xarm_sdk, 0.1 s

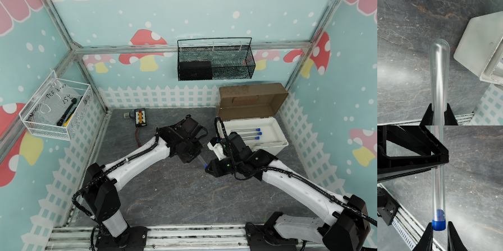R 215 -56 185, 21 60 -77, 42 -77 -49, 14. L 287 -7 187, 26 -39 -88, 46 -75 47, 13. Camera -108 29 884, 62 0 -78, -1 -100 -1
right.set_servo_cartesian([215.4, -56.0, 185.2, -147.7, -24.3, 13.9])
right.set_gripper_position(127)
left.set_servo_cartesian([286.8, -7.1, 187.1, 152.1, -0.7, 31.8])
left.set_gripper_position(122)

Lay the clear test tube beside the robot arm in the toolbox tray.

right.set_servo_cartesian([214.7, -55.4, 184.9, -147.5, -24.4, 13.6])
right.set_gripper_position(0)
left.set_servo_cartesian([285.9, -8.0, 186.5, 152.1, -0.4, 31.5])
left.set_gripper_position(361)
